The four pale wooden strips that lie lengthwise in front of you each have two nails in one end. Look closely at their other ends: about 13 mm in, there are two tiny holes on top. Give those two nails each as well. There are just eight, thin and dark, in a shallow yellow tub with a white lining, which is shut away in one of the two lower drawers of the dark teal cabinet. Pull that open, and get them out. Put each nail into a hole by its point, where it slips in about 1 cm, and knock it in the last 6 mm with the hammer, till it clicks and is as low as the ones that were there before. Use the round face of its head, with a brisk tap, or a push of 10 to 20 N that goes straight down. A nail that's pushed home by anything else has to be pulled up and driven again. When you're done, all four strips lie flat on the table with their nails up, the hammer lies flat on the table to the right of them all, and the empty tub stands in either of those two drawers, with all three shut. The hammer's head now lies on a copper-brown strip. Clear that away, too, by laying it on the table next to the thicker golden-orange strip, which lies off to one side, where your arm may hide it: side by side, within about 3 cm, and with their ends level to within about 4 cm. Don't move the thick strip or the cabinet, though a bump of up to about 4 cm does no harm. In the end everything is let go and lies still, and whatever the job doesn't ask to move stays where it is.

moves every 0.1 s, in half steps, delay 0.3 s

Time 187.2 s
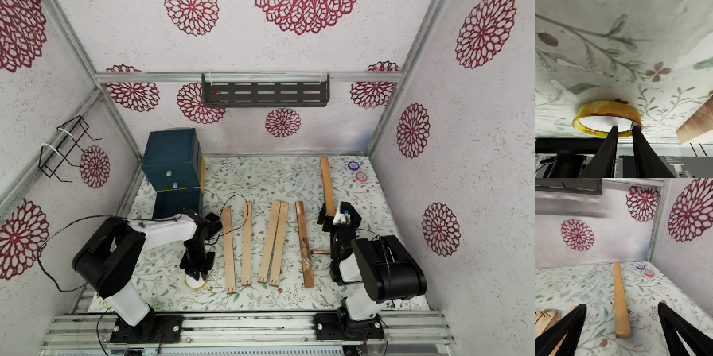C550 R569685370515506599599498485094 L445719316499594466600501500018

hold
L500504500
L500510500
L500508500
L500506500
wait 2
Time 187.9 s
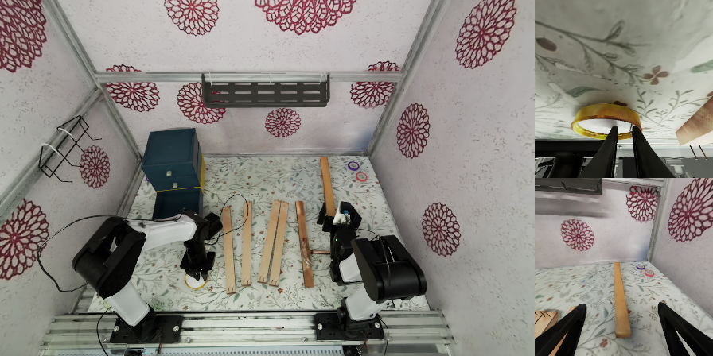C550 R569685370515506599599498485094 L446720316500594467600500500018

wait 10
L500502500498500502491
L500502500498500502491
L500502502500500502495
hold
hold
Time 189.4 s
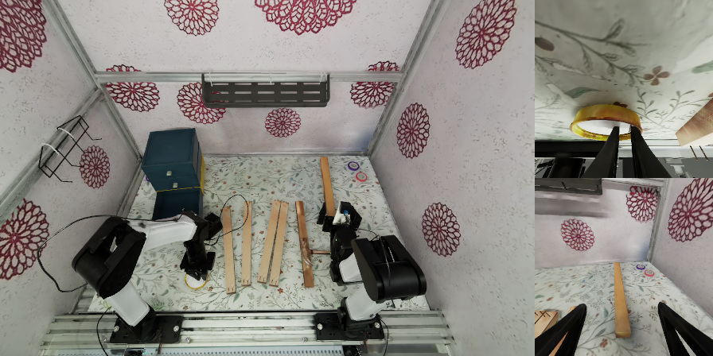C550 R569685370515506599599498485094 L446720316500594467600500500011

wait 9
L502498502
L501492504
L503492510500502500500
L504492515
L504492519500504500500
L504492517
L504492515
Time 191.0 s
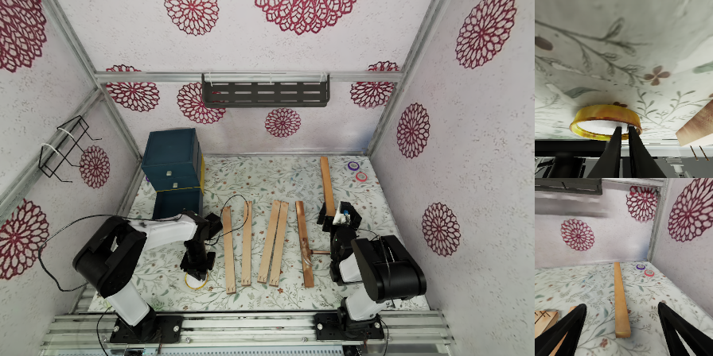C550 R569685370515506599599498485094 L446720316499594466600501500008

L502492512
L502492512
L502492512
L503492510
L499494504
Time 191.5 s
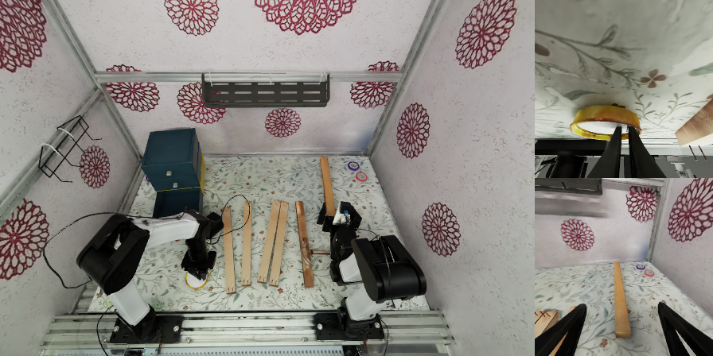C550 R569685370515506599599498485094 L446720317499594465600501498008

L496496497
L495496495
L495498493
L497498494
L497498496
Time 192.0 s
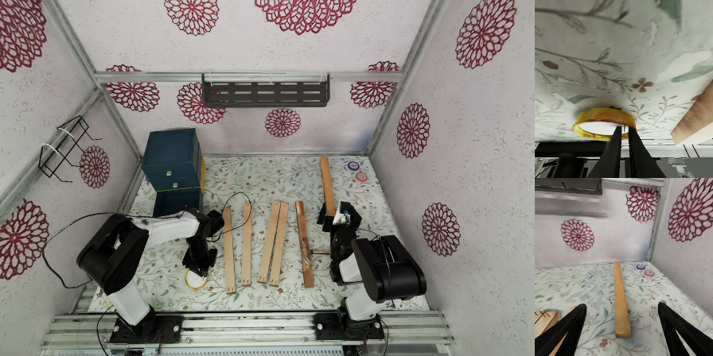C550 R569685370515506599599498485094 L447719319499595468600500497008

L499498496
hold
hold
hold
hold
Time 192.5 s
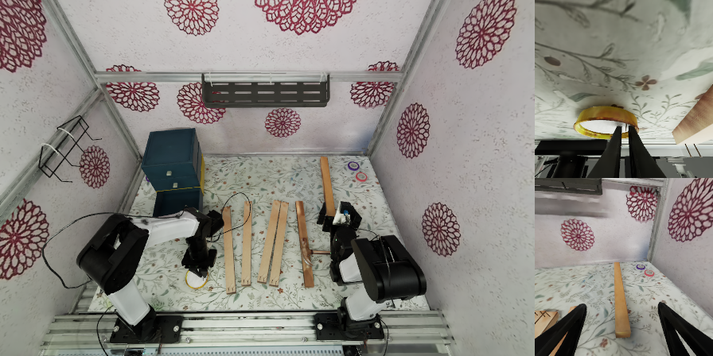C550 R569685370515506599599498485094 L446719318499594467600501497008

L500506498
L500512498
L500512498
L500512498
L500512498
L500510498
L500508498
L502506500
L502504500
L502504500
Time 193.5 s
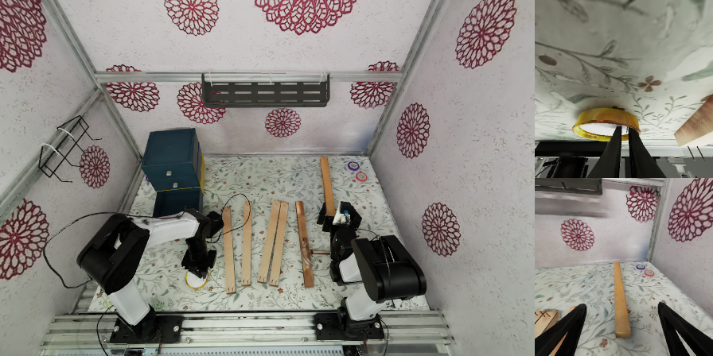C550 R569685370515506599599498485094 L446720318499594467600501497008

L502504500
L502504500
L500504500
L500504500500500500493
L500504500500500500493
L500504502
L500504502
L500504502
L500504502
